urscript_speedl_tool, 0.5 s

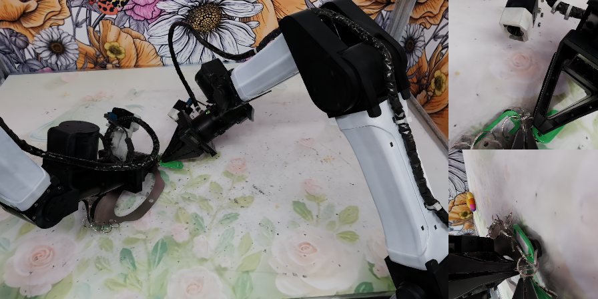R -129 487 469, -81 51 -29, 48 86 18, 1. L -162 486 456, 52 46 72, 85 -22 -47, 3. Camera 512, -1 71 71, 100 2 0

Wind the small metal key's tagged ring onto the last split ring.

speedl(in_tool([-0.002, -0.004, -0.002, 0.00, 0.01, 0.01]), a=5) # right
rq_move(255) # right
speedl(in_tool([-0.003, -0.002, -0.001, 0.01, -0.01, 0.00]), a=5) # left
rq_move(206) # left
